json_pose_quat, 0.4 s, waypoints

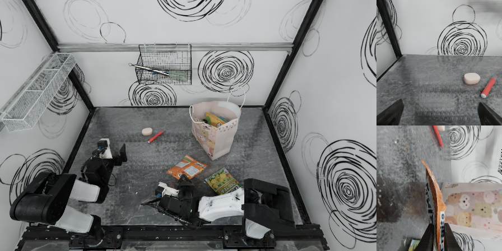R 207 -42 113, 93 7 -36, 37 -10 93, 11. L 357 292 134, 99 2 -14, 2 -100 0, 93. Camera -128 -61 879, 64 0 -77, -1 -100 0
{"right": {"position": [0.207, -0.042, 0.113], "rotation": [0.357, 0.597, 0.569, 0.438], "gripper": 0.011}, "left": {"position": [0.357, 0.292, 0.134], "rotation": [0.007, -0.755, -0.007, -0.655], "gripper": 0.093}}

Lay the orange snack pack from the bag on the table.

{"right": {"position": [0.209, -0.043, 0.067], "rotation": [0.387, 0.589, 0.551, 0.447], "gripper": 0.038}}
